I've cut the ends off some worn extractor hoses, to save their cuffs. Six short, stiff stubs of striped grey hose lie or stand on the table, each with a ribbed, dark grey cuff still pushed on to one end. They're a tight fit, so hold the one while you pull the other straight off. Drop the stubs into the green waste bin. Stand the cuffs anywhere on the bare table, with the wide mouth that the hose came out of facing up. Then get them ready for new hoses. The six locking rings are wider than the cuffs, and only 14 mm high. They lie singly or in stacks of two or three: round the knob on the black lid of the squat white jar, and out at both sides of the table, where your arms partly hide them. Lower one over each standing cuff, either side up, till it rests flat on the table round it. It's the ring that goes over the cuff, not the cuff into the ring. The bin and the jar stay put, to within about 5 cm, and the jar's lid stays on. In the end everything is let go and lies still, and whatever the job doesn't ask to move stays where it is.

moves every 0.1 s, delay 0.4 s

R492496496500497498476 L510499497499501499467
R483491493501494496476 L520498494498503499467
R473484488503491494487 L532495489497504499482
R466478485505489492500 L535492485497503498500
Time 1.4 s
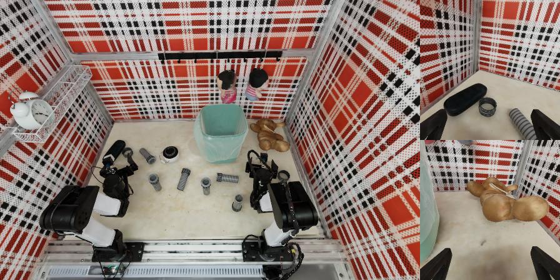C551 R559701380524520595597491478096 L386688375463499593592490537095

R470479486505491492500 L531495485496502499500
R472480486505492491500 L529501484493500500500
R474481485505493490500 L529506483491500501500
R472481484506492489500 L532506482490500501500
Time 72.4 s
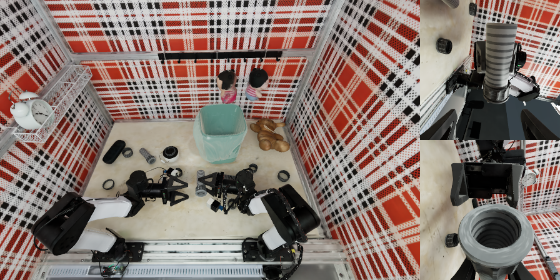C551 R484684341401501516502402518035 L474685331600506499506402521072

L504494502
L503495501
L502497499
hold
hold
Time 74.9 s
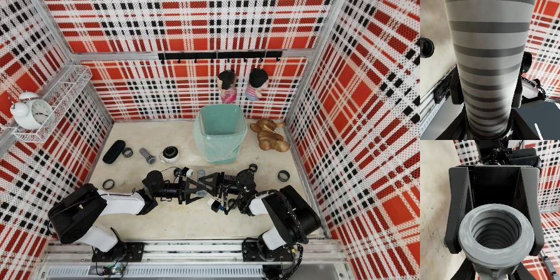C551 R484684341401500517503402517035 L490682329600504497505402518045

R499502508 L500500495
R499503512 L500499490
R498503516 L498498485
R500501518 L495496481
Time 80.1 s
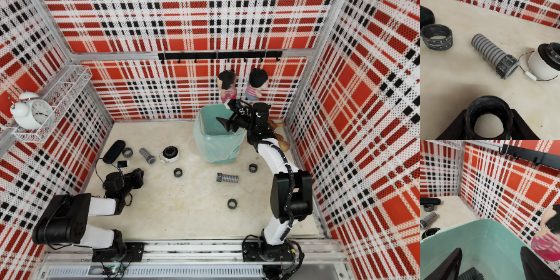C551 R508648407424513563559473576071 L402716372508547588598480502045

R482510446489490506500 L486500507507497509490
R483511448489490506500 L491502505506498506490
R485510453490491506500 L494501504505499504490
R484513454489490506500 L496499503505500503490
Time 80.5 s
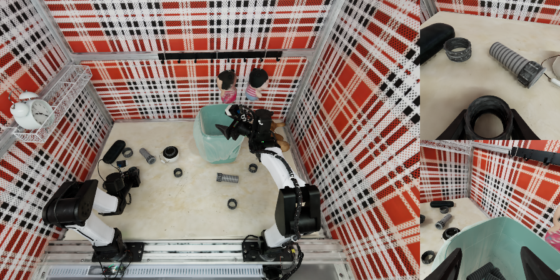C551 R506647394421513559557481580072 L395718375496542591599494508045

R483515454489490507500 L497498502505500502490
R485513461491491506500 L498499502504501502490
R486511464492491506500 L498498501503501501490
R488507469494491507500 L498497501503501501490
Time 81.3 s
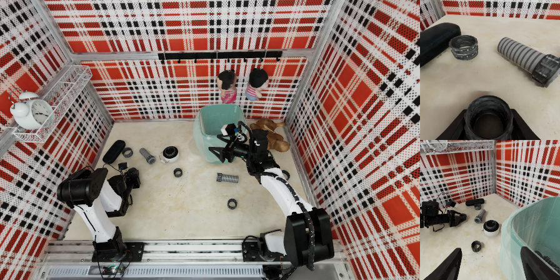C551 R498657370412516544546508589072 L392722377491538592599499510045

R492501480499493504500 L499501498500501501522
R493501481499494504500 L499501498
R493501482500494503500 L500501498
R494502482499494503500 L501501498
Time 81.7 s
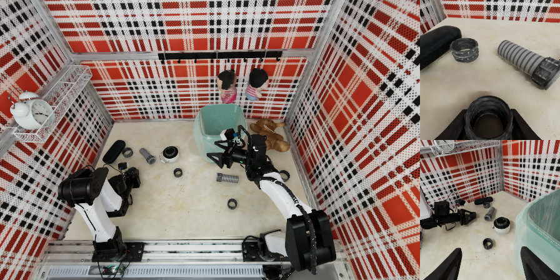C551 R497660366410516540542515589072 L392722377491536593599499510057

R494501482500494503500 L502502498
R494500483500494503500 L502502498
R495499485501495502500 L501502498
R496496487502496502500 L501502499
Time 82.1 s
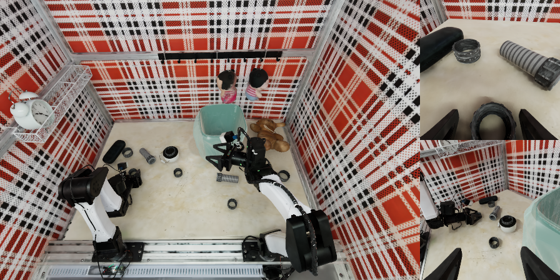C551 R495662364408515537539520590072 L391722377490536593599500511068

R497496488503496502500
R497497488503496501500
R497497488503496501500
R497497490502497501500
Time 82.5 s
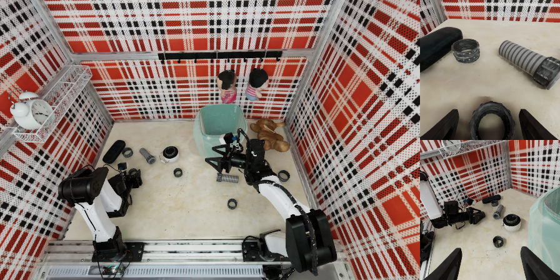C551 R495663362407515535537523590072 L391722377490536593599500510068

R498498494
R499500498
hold
hold
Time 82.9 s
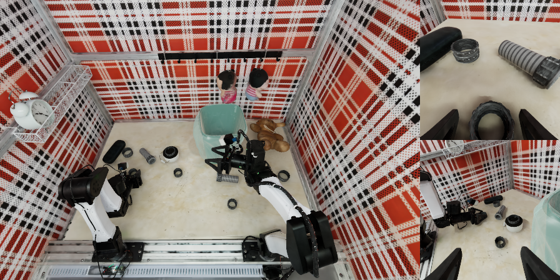C551 R494663361407513533535522591072 L391722377491536593599500510068

R497509494495497502500
R494518488491494503500
R491524484487491504500 L500494497
R489524484485489505500 L501487496
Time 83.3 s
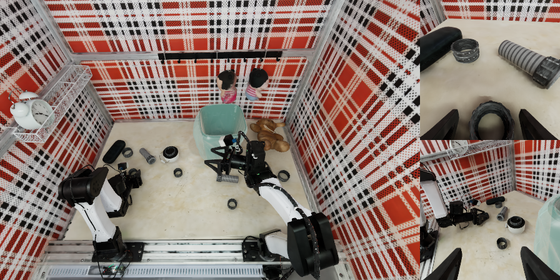C551 R494662359406512532534521592072 L391722377491536593599500510068

R490523487484489505500 L501474493
R490522488483489505500 L501464492
R491519489483489505500 L502470498495497496494
R491518490483488504500 L504484504488494493494
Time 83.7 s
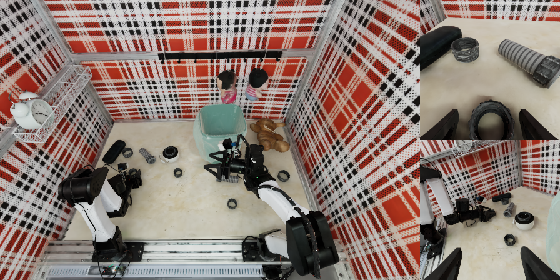C551 R492667355404512525528529592072 L392722376491537593599500510068

R491517491483488503500 L505497514481490489500
R491517492483488503500 L506501520478487488500
R490514493482487502500 L505503520476484488500
R489511494482487502500 L503504517476482488500
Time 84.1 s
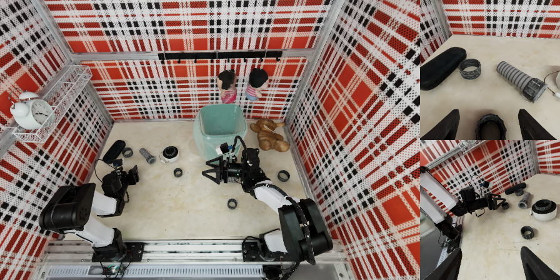C551 R489675351401510511515547587072 L392707377490533594599498511063

R487505496486490501500 L502506514475481489500
R486499499492493501500 L502511510473481489500
R486496502497497501500 L503513506472482490500
R486497504 L504512503472483491500
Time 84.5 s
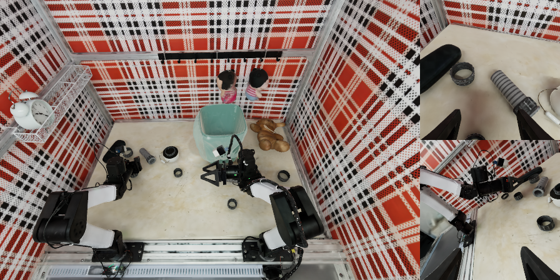C551 R487680349400509499505561579072 L395703386487546588598491519063

R488499506 L505511500473484491500
R489500508 L506511498472485491500
R493500510 L507510495472486491500
R495500510 L509509494472487491500
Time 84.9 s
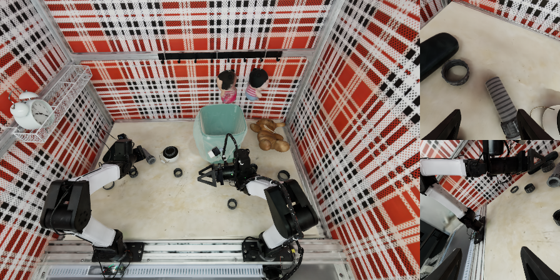C551 R483681346401508490498568574072 L397702394482565574592485535063

R497500511 L511509491472487491500
R497500510 L514509488472488491500
R497500510 L514510486472487492500
R497500510 L513511485471487492500
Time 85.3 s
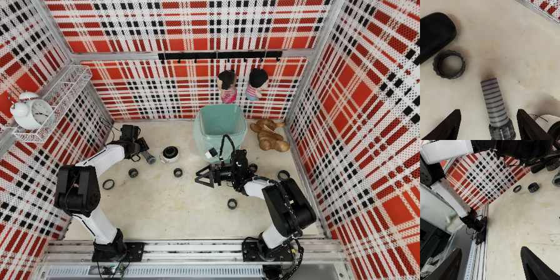C551 R480681345401507489497568573072 L399703400481581555585486550063

R498501508 L509513482474488495500
R499501504 L505515479478490497500
R500501502 L502514475482492499500
L501510479487495500500
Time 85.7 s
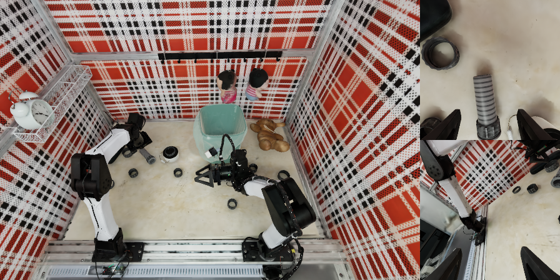C551 R480681346401507490498568574072 L403705404485592535578489562063

L500507486492497501500
L500506489494498501500
L499507492495498501500
L499508492495499501500
